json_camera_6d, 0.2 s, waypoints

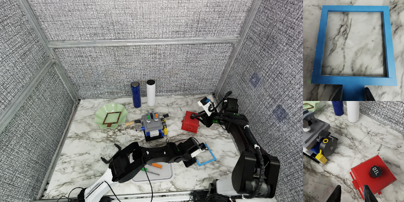R 269 83 837, -56 -3 83, 73 -49 47, 29. L 241 336 869, 57 39 72, 35 68 -64, 27. Camera 885, -1 -68 -73
{"right": {"position": [0.269, 0.083, 0.837], "rotation": [-0.394, -0.871, -0.293, 0.732, -0.490, 0.474], "gripper": 0.029}, "left": {"position": [0.241, 0.336, 0.869], "rotation": [0.747, -0.615, -0.252, 0.346, 0.683, -0.643], "gripper": 0.027}}

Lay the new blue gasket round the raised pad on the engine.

{"right": {"position": [0.269, 0.084, 0.837], "rotation": [-0.393, -0.873, -0.288, 0.732, -0.487, 0.476], "gripper": 0.029}, "left": {"position": [0.199, 0.290, 0.820], "rotation": [0.718, -0.639, -0.275, 0.362, 0.681, -0.637], "gripper": 0.000}}
